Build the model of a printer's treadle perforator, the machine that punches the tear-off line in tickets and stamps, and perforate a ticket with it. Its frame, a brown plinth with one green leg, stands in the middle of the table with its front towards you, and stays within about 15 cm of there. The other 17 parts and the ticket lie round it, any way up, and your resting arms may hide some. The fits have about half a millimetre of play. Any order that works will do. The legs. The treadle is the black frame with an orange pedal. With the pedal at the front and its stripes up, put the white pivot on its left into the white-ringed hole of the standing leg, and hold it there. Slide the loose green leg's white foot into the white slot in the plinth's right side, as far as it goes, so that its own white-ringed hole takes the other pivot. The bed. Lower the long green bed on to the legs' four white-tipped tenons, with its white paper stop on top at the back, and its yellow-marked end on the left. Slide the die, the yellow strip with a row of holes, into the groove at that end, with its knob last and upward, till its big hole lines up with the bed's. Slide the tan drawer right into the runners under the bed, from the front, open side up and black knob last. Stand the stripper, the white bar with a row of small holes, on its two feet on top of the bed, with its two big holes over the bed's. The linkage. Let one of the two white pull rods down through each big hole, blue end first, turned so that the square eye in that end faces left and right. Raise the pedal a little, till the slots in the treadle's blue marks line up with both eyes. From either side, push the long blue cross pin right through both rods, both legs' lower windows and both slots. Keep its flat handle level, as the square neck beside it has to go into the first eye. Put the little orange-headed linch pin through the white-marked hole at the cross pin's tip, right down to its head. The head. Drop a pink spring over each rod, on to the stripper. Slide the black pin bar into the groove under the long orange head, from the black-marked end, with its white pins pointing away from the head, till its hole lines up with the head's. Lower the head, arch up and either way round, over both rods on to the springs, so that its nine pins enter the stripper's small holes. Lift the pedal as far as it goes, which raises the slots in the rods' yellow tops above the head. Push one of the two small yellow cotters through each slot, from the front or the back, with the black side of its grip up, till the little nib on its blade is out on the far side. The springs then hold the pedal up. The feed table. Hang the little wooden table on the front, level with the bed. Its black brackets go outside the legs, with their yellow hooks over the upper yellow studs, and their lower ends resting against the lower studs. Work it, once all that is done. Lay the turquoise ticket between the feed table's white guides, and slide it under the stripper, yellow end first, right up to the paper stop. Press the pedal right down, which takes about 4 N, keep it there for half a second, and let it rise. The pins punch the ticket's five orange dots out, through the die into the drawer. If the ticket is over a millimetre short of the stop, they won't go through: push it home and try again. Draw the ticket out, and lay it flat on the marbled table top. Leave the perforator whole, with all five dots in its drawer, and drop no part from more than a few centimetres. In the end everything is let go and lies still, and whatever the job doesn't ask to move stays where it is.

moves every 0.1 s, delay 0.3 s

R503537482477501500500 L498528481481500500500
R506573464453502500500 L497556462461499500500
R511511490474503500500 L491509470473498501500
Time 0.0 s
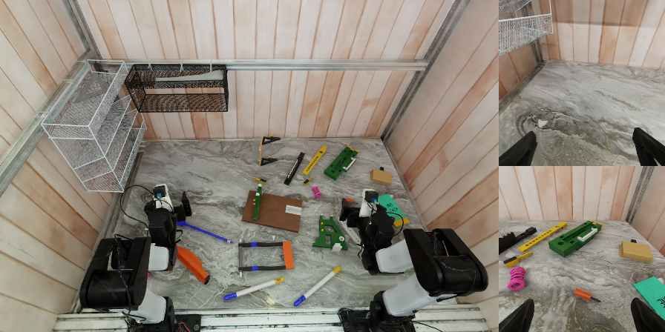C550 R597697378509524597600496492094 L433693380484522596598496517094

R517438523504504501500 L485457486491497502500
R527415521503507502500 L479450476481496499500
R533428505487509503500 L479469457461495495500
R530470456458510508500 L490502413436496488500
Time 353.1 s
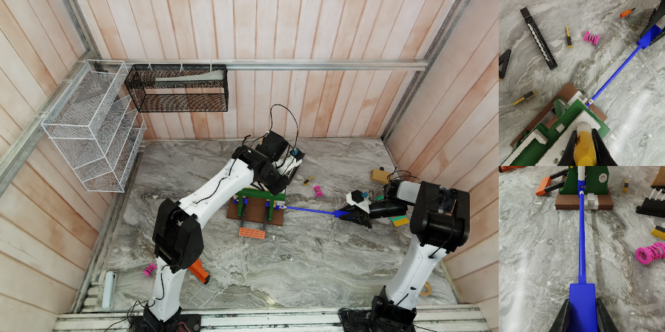C550 R583709369415551514516500599024 L529677378541586529558500418013

R500498499
R500497500
R500497501
R500497501
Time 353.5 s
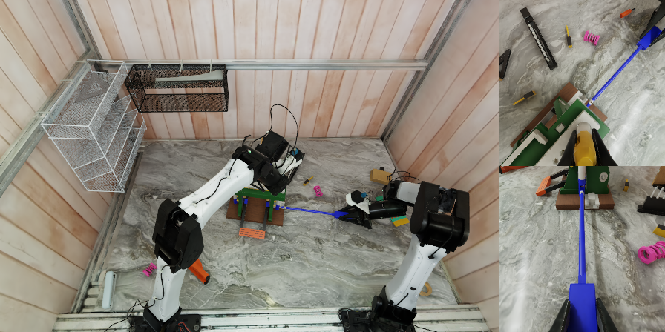C550 R582710369415551514517501599024 L529677378541586529558500418013

R500498501
hold
hold
hold
hold
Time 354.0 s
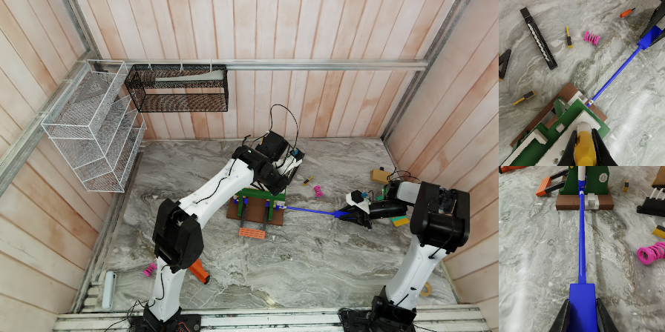C550 R582709369415551514517500599024 L529677378541586529558500418013

R499499500
hold
R499499500
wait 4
R498500500
R497500501
R496500501
R496499502
R496499502
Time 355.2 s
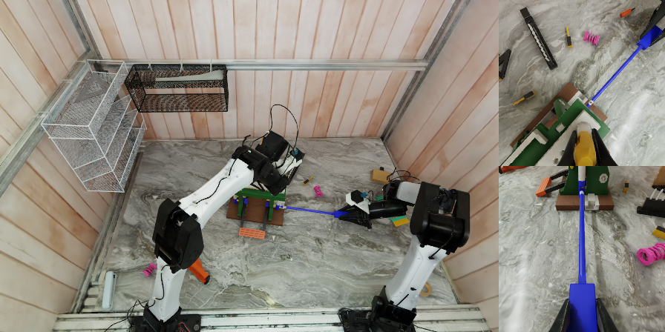C550 R582709369415551514516500599024 L529677378541586529557500418013

R497499502
R496499501
R496499501
R495500502
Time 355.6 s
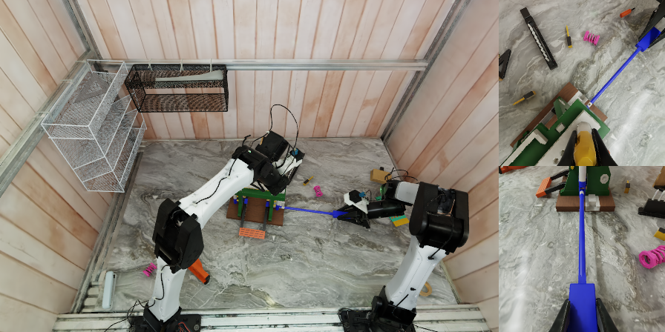C550 R581709369415551514516500599024 L529677378541586529557500418013

R495500502
R494500502
R494501502
R493501502
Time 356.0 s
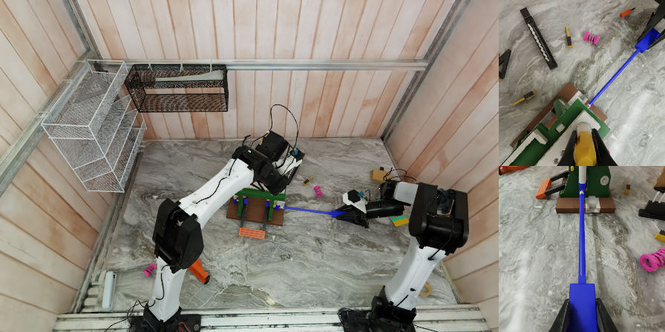C550 R580709369415551514516500599024 L529677378541586529557500418013

R494501502
R496501501
R498500501
hold
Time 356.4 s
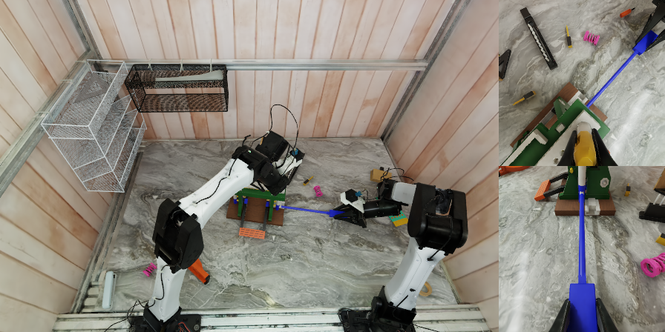C550 R578709369415551514517500599024 L529677378541586529557500418013

hold
hold
L500500499499499500514
L500500499499499500514
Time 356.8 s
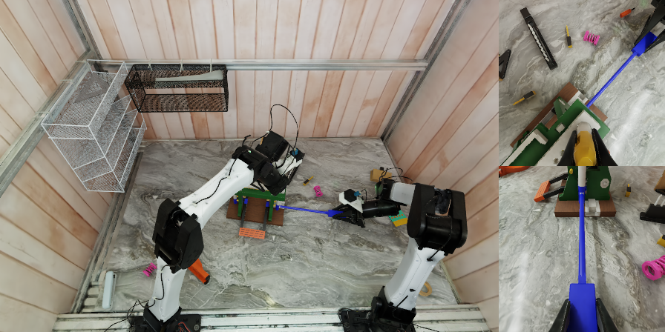C550 R577709370415551514517501599024 L529677378541586529557500418013

L501499499499500500508
L503498499
L504498499
L504497500
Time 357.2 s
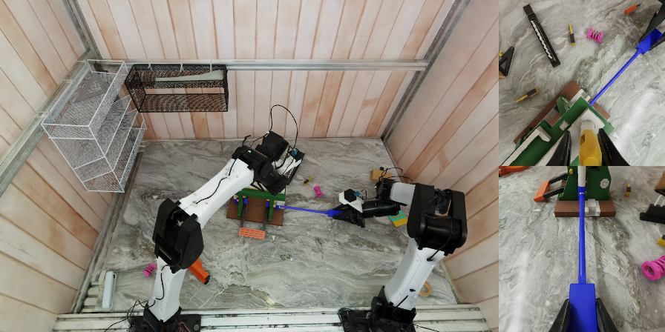C550 R577709370415551514517500599024 L528677379539587530558502419027

L503498499
L502499498498500499500
L498488496499500498500
L494477495
L491472493
L489469492
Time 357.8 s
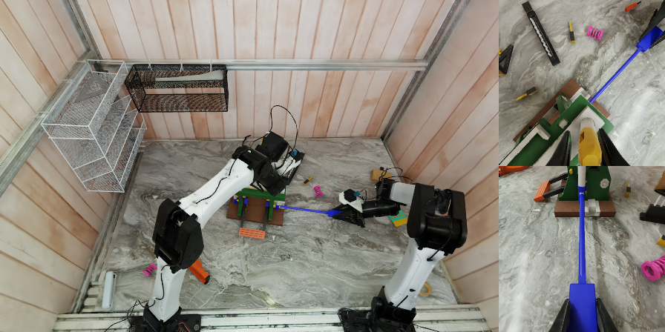C550 R577709370415551514517500599024 L527678378538588529558502419027

L479472493502497500500
L472470495505494501500
L473455509517482495500
L474445523527472490500
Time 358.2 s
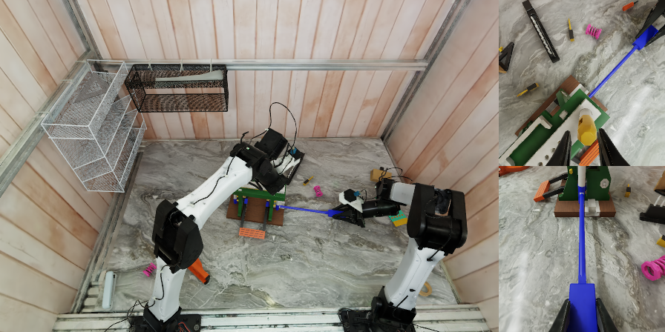C550 R577709370415551514517500599024 L525675377537589528559500419027

L479461514533465484500
L486477504537463479500
L492489493540461466500
L499482497547459452500
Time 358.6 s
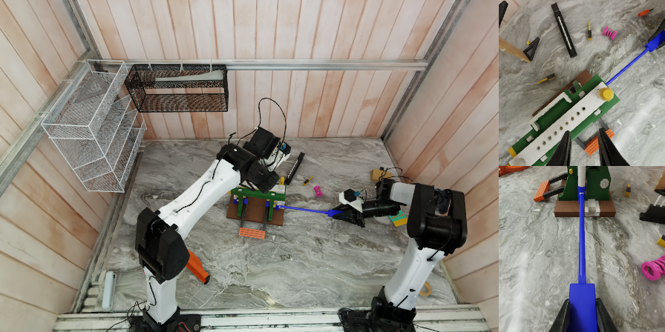C550 R577709370415551514517500599024 L517667377533584543570509429027

L496497493542468452500
L492514482535477456500
L477534474526482465500
L470544472518485472500
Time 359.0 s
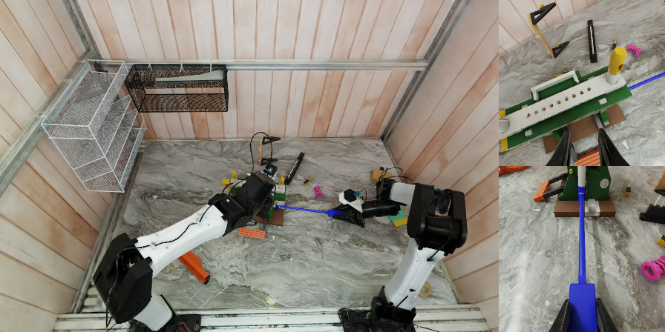C550 R577709370415551514517500599024 L513676369528563572588513455027

L466539489511484482500
L468533506507484490500
L477524516505486495500
L480520518503489497500
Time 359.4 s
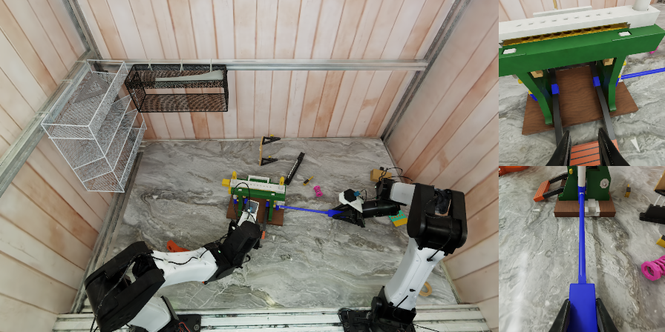C550 R577709370415551514517500599024 L503699358526547584595503470027

L489505515504492496500
L495494510505495495500
L499490506505497495500
L499490505505497496500
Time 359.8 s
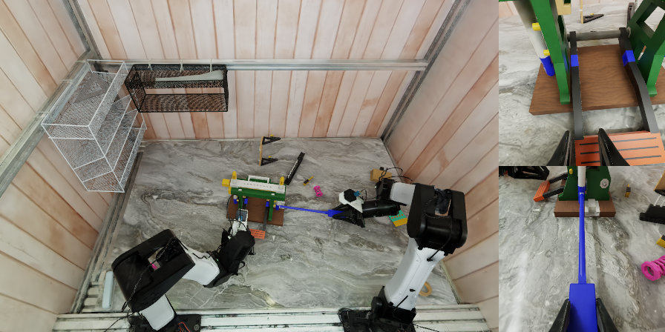C550 R577709370415551514517500599024 L496711360516548586598503480027

L498492504504497496500
L497493504504497497500
L497495503503497497500
L497497502502498499500
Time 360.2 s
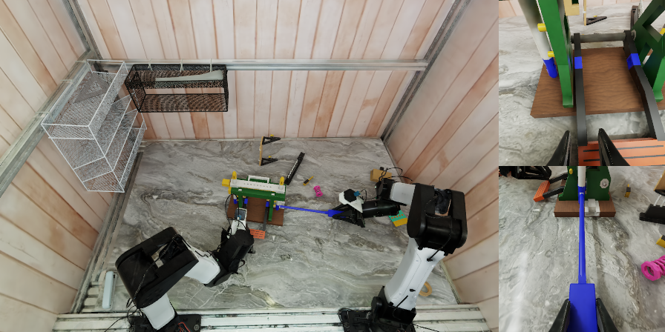C550 R577709370415551514517500599024 L496711361516546587598501481027

L497500500
L497502499
L498503499
L499502499
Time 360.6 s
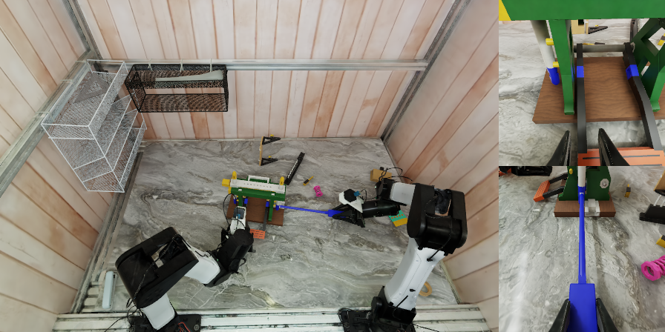C550 R577709370415551514517500599024 L496709363516543589599499483027

hold
hold
hold
L503503506
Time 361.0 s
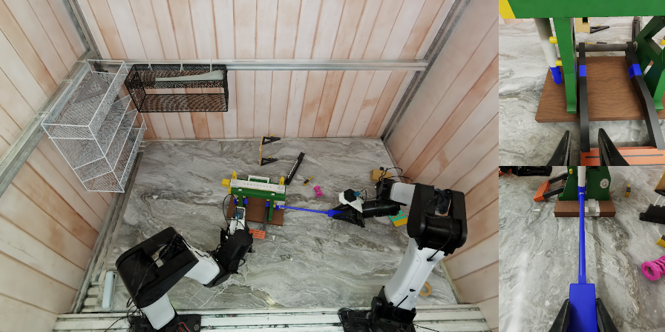C550 R577709370415551514517500599024 L496709362515543589599499484027

L505504511500501499500
L507504514
L511499516502503497500
L513494515503503497500
L512494513502504498500
L511495512502503498500
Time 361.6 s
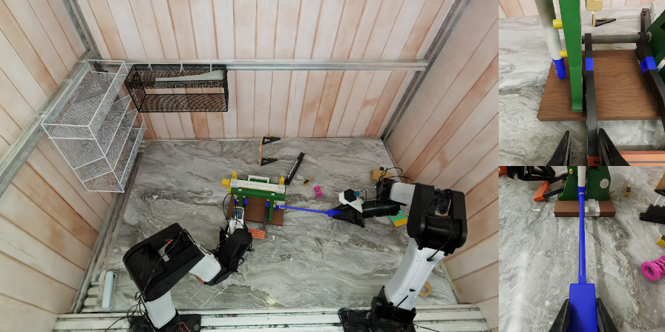C550 R577709370415551514517500599024 L494713364512545589599501486027

L510497511501503499500
L509499511
L509499509
L508499506
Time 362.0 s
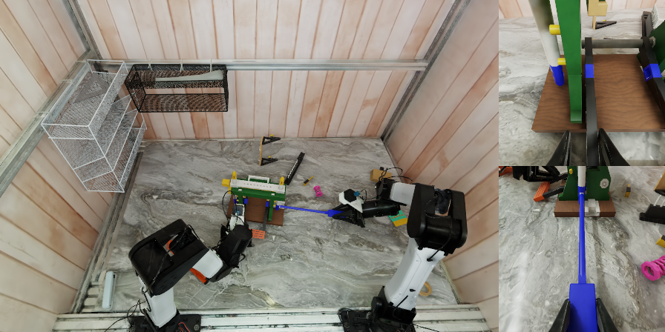C550 R577709370415551514517500599024 L495713367513544589599500486027

L508498504
L508498503
L508499502
L508499502
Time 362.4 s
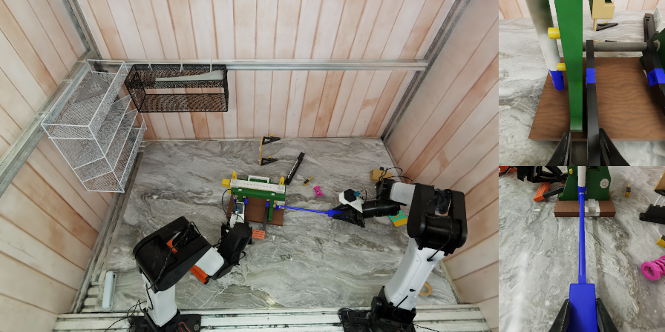C550 R577709370415551514517500599024 L495713369513543589599499487027

L507498502
L505498501
L503499501
L503499501
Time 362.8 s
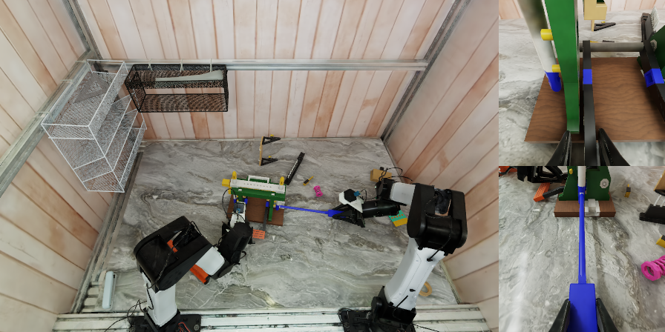C550 R577709370415551514517500599024 L496713370514543589599499485027

L502498501
L502498501
L502498501
L502499501
L502498501
L502498501
L502498501
L502498501
L502498501500500500486
L502498501500500500486
L503499501500500499492
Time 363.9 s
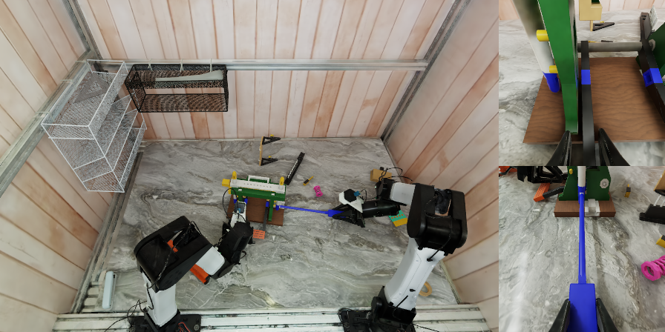C550 R577709370415551514517500599024 L496713370514543589599500484027

hold
hold
hold
L501499501500499499487
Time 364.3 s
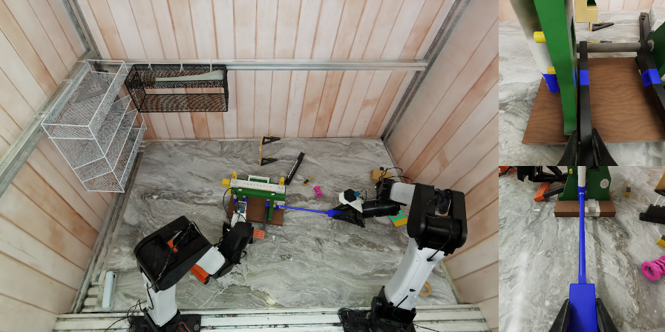C550 R577709370415551514517500599024 L496713370514543589599500484014

L501499501500499499487
L500499500500499499491
L500500500500499500491
L500499500500499500491
hold
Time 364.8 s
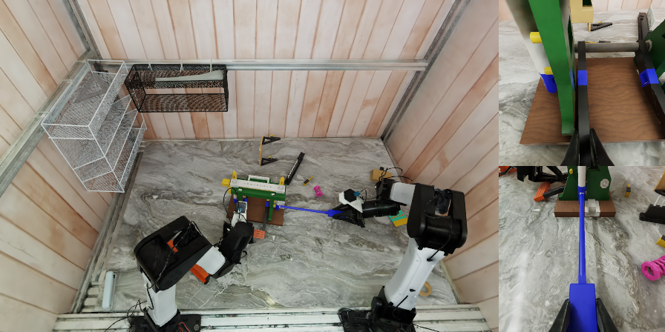C550 R577709370415551514517500599024 L497713370515544589599500484010

hold
L499494499494499501491
L499488498488499502491
L499489498489499502491
L498493498492499501491
L499497499497500500491
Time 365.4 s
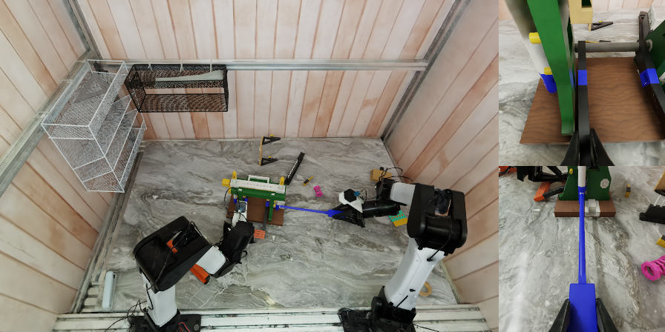C550 R577709370415551514517500599024 L497713370514546588599500484010

L498498499
L498498500
L498498500
L498498500
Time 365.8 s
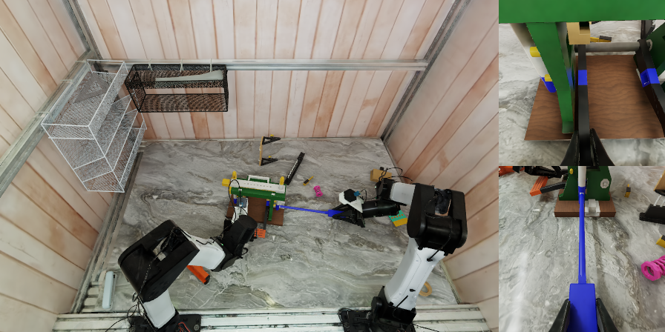C550 R577709370415551514517500599024 L497711369513552584599500485010

L498498500
L498499500
hold
hold
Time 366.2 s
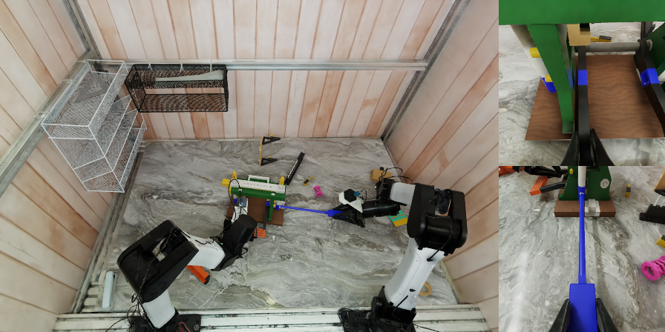C550 R577709370415551514517500599024 L497711369513553584599500484010

hold
R499501499
R498501499501501500490
R495501499
R491500501
R488500503
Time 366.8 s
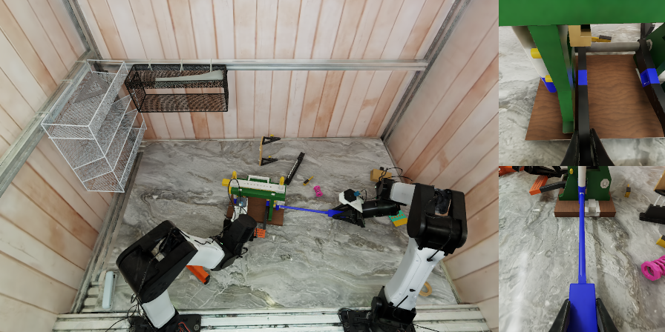C550 R577709370415551514517500599024 L497711369514553584599500484010

R487501503
R489501503
R491501503
R492501503
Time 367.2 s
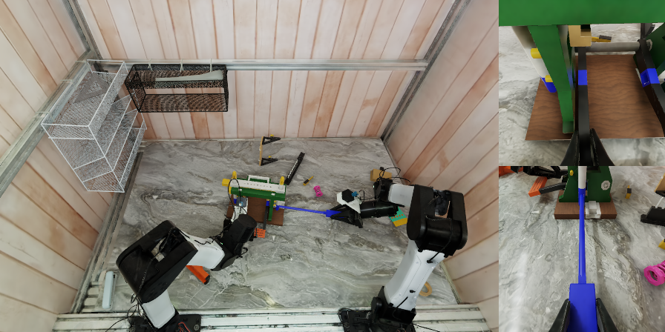C550 R574709370415551515517500599024 L497711369514553584599500484010

R493500503
R494500502
R493500502
R492500503
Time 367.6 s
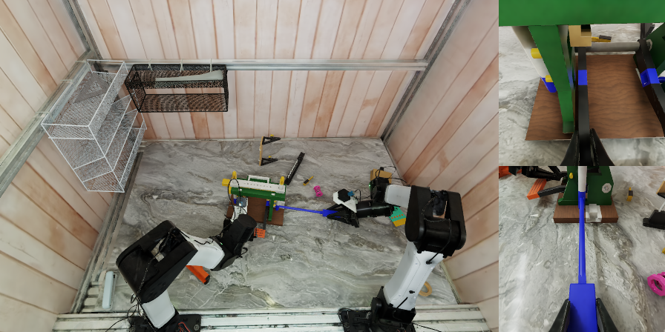C550 R572709370415551515517500598024 L497711369514553584599500484010

R491500503
R493500503
R496500502
R498500502
